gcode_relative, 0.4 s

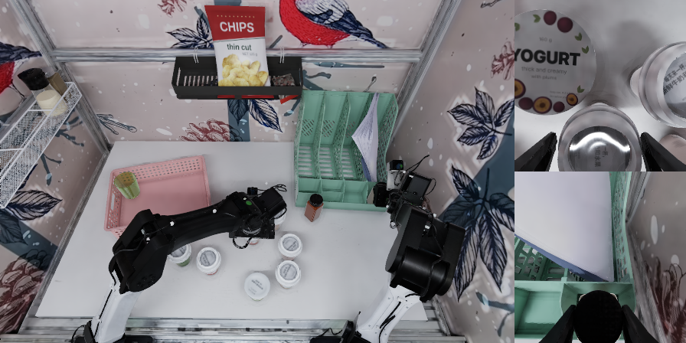R 459 -481 101, 80 -4 -60, -6 -100 0, 42. L 324 -48 66, 36 0 -93, -3 -100 -1, 81. Camera -110 -65 877, 64 0 -77, 1 -100 0

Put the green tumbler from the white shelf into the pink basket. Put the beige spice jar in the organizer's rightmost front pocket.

T1 G91 G1 X0.2 Y-0.2 Z0.1 A0.4 B0.0 C-0.1 S54.4
T2 G91 G1 X0.3 Y-0.6 Z0.6 A0.0 B0.0 C0.0 S72.5
